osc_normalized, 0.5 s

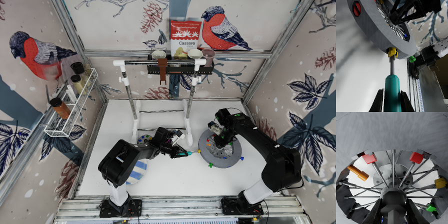R 290 -227 130, 3 -2 -100, 56 -83 3, 32. L 246 -27 104, -15 -93 -32, -68 -13 72, 21. Camera -93 87 894, 63 -2 -77, -1 -100 1

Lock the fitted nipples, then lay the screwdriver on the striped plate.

[-0.012, 0.036, 0.001, 0.003, 0.003, 0.020, 1.00, 0.010, 0.003, -0.006, -0.001, -0.001, 0.000, 1.00]
